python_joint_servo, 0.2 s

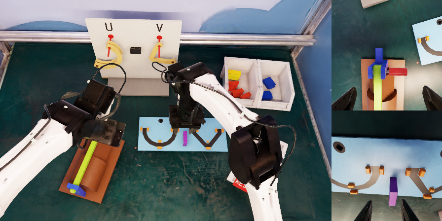R joints 28 133 116 -80 -7 26, 361 -93 61, -18 4 -98, 1 -100 -4, 40. L joints -28 93 74 -51 -7 -11, 330 149 134, 35 -4 -94, -27 -96 -6, 97. Camera -2 -3 859, 48 -4 -88, -2 -100 3
right.servo_j([0.484, 2.316, 2.029, -1.399, -0.117, 0.460])
right.gripper.move(0.040)
left.servo_j([-0.484, 1.617, 1.297, -0.892, -0.120, -0.184])
left.gripper.move(0.097)

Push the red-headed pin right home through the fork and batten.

right.servo_j([0.479, 2.319, 2.040, -1.442, -0.091, 0.484])
right.gripper.move(0.041)
